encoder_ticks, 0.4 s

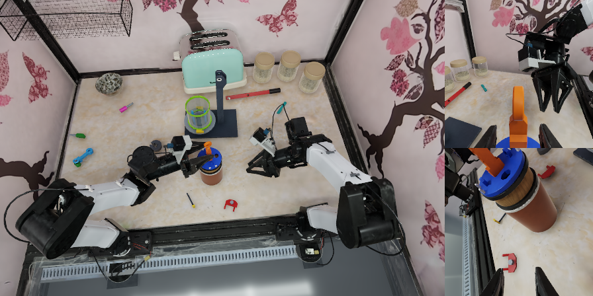R joints 8 72 37 -43 -58 -38, 189 -142 131, 2 86 -51, 78 -33 -53, 32. L joints -38 81 21 61 34 -1, 222 -2 206, 28 -96 0, -96 -28 0, 39. Camera -133 -28 915, 45 -3 -89, -8 -100 -1
2140,2866,2466,1558,1386,1618,32,1619,2974,2288,2740,2438,2039,39

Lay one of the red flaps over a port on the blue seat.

2140,2866,2466,1558,1386,1618,32,1679,2878,2228,2690,2505,2046,40
